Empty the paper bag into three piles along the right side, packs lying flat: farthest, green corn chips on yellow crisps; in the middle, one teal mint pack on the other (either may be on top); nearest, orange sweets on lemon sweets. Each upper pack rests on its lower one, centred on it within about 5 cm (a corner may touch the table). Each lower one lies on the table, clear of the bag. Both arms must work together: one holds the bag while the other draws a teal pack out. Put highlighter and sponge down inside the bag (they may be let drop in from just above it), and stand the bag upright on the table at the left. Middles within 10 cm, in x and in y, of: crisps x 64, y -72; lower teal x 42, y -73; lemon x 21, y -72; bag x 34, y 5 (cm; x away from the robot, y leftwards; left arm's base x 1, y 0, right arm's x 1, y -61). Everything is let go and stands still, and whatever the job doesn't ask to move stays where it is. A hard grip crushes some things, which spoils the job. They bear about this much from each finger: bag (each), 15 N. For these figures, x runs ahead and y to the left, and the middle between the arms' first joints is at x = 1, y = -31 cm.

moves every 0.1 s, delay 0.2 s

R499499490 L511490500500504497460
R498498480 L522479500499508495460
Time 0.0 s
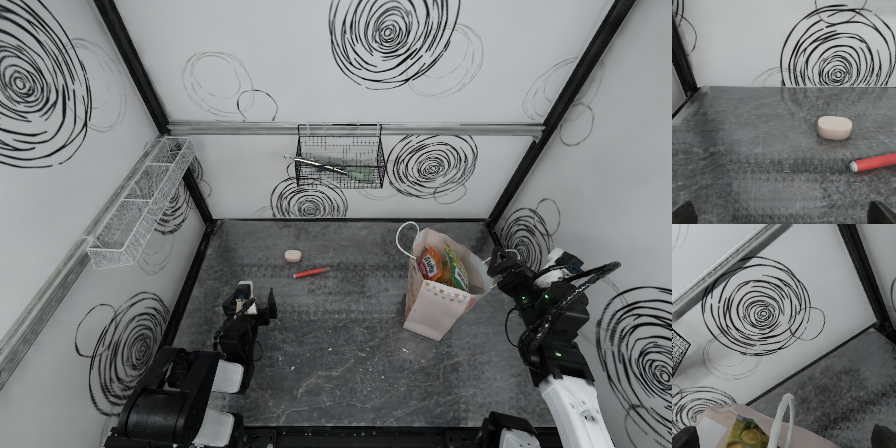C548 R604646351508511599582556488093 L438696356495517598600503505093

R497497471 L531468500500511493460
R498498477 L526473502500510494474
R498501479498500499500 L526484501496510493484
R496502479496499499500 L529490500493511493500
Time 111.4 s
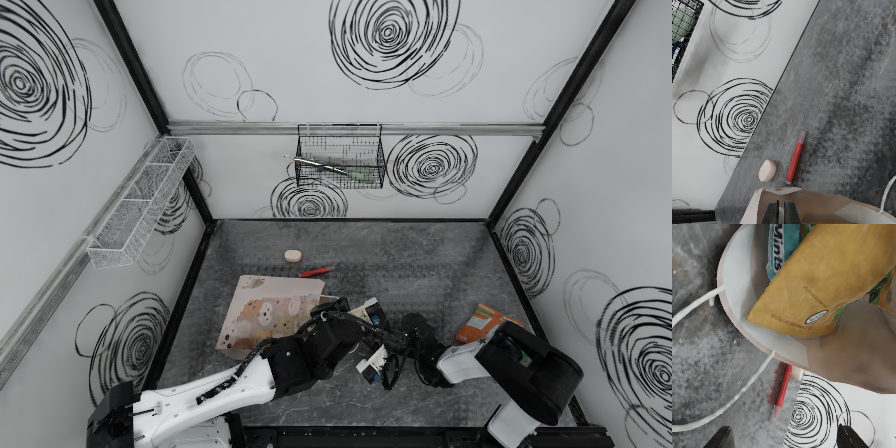C548 R511704331415535539466407511055 L502664333525541588545576452004

R506501483497491501500 L504497499501501496500
R505501485497492501500 L503498499501500496500
R506500486498492501500 L502498499
R506501486498493501500 L501498499
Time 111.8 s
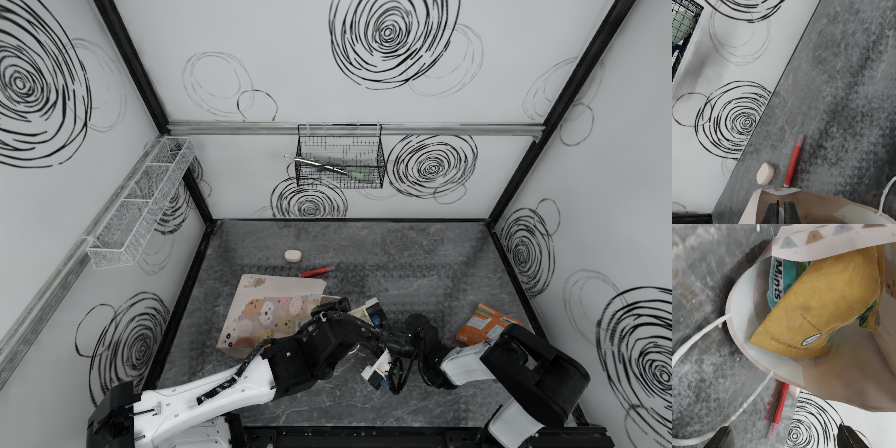C548 R511703326411534530467406508055 L503664333526540588545575452004

R506501487498493502500 L500498499
R505501487498493502500 L500498499
R505500488499494502500 L500498499
R506502490498496501500 L500498499
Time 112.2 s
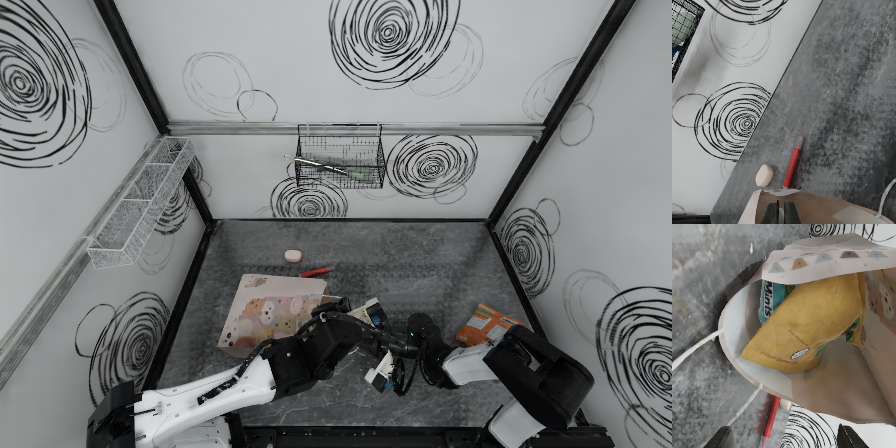C548 R511701324408531524470405505055 L503664333527540588546575452004

R506504493498498500500 L500498499
R507506495497499499500 L500498499
R507506496497500498500 L499498500
R507507496497500498500 L499498500
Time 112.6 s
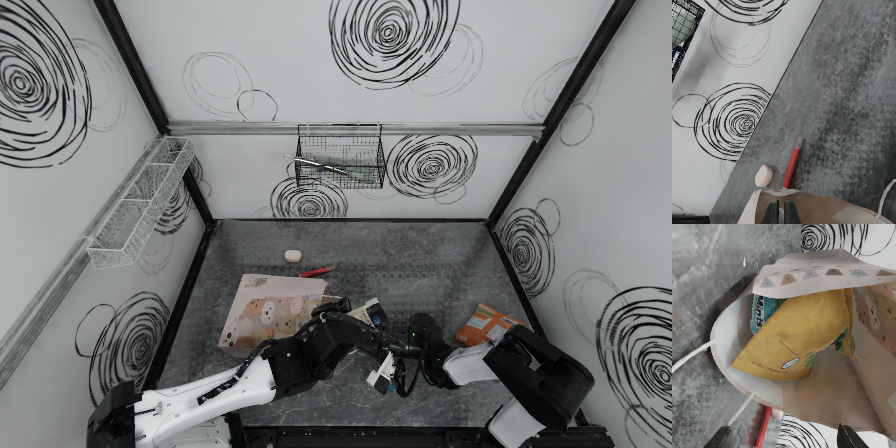C548 R510700322406528520472404503055 L503664332527539588547575452004

R507507496497500498500 L499498500
R506508497497500498500 L499498500
R504507497497500498500 L498498500
R502505498 L498498500
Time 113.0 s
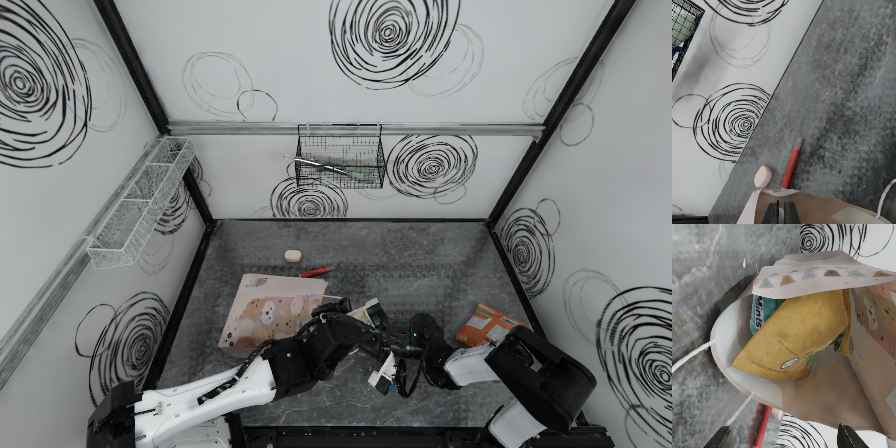C548 R511700321406528520472404503055 L503664332527539588547574452004

R501503499 L499498500
L499498501
L499498501
L499498501
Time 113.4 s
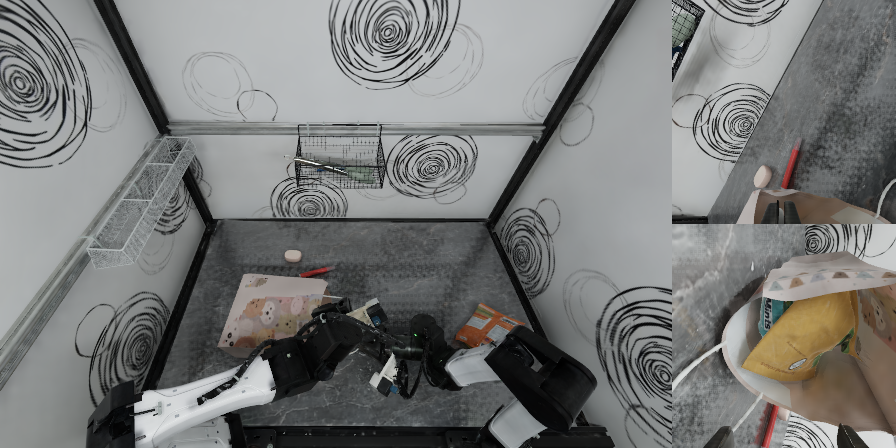C548 R512701321406530519471405505055 L503664332527539588547574452004

L499498500
R490506500497505504500 L499498500
R480513500493510507500 L499498501
R472520501489515510500 L499498501
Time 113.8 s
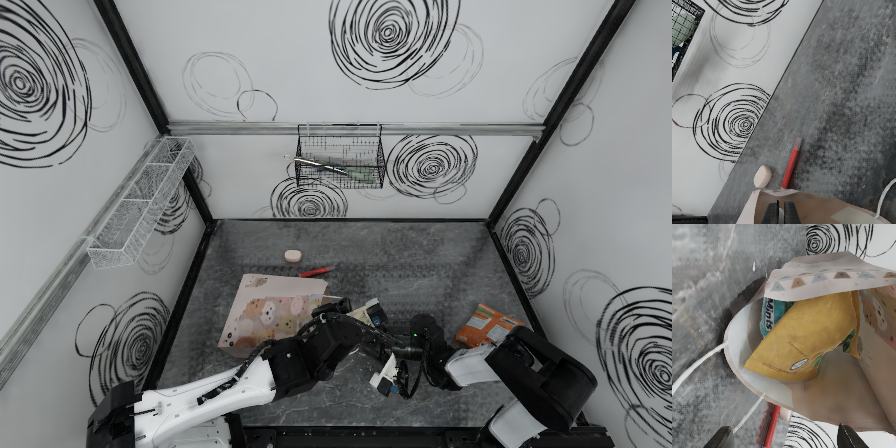C548 R512701321407530519471405505055 L503664332527539588547574452004

R469519504488519512500 L499498501
R469506514492520514500 L499498501
R467496521495519515500 L499498501
R466488527499515513500
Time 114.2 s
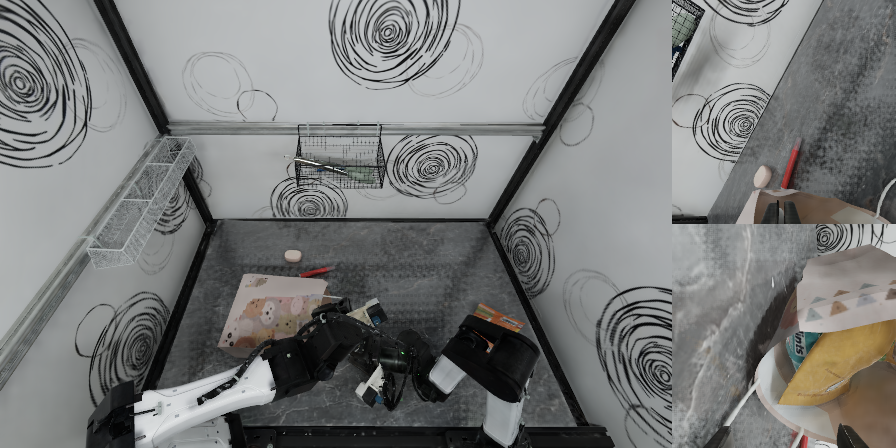C548 R504712317408531523473406520055 L503664332527539588547574452004

R468489525500511510500
R473493521499508506500
R476500516498506503500
R478506512497504501500
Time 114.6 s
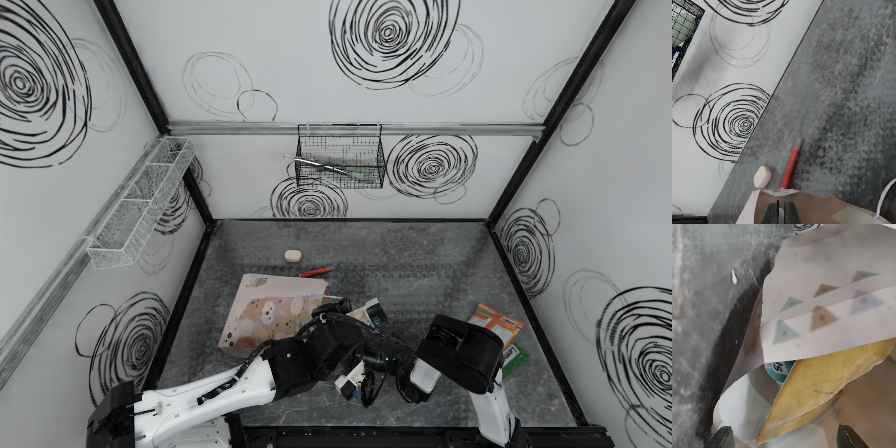C548 R494710323408522533485404523055 L503664332527539588547574452004

R479511510497503499500
R489507511500501499500
R498500512504500499500
R505494512508498498495
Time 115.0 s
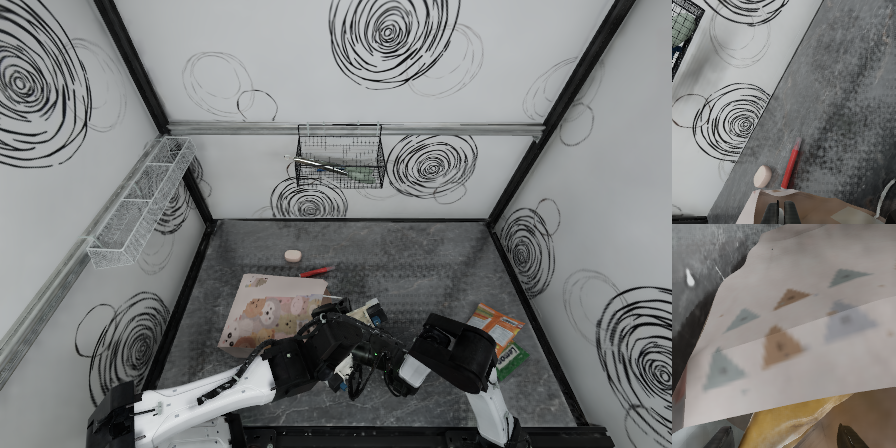C548 R487708327408519534488403522055 L503664332527539588547574452004

R507488514511496497495
R505480512513495497494
R503473510515494498494
R500472506515494498494
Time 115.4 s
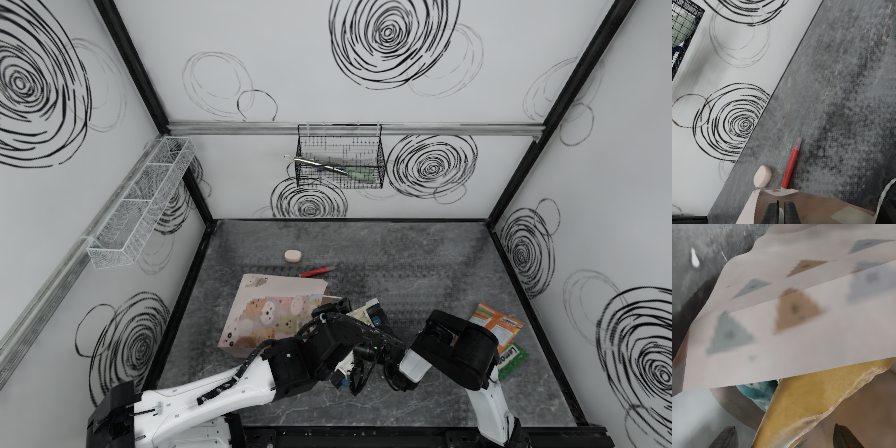C548 R489708329408521533484403517050 L503664332527540588547574452004

R498473505514493498494
R496481503510495499494
R495486502507497500495
R495492501504498500500
